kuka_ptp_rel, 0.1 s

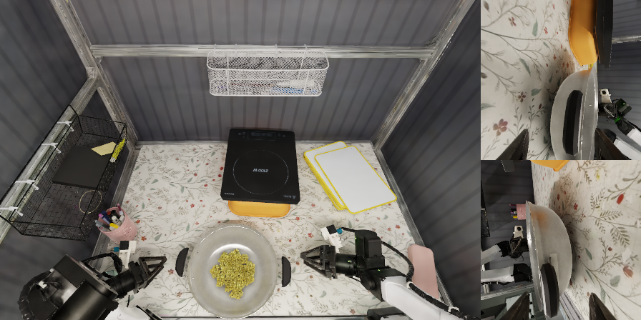R joints 4 64 11 6 -61 44, 190 -139 84, 24 90 -36, -7 -35 -93, 49. L joints 58 94 33 -71 61 55, 178 316 84, 57 -74 -36, 9 -37 92, 56. Camera -43 62 878, 62 0 -78, 0 -100 -1

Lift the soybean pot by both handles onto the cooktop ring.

R: PTP_REL {A1 3.12, A2 0.16, A3 -1.65, A4 5.81, A5 1.82, A6 4.23}
R: GRIP(50.0)
L: PTP_REL {A1 -1.48, A2 -0.55, A3 -1.32, A4 1.39, A5 0.70, A6 -0.40}
L: GRIP(50.6)
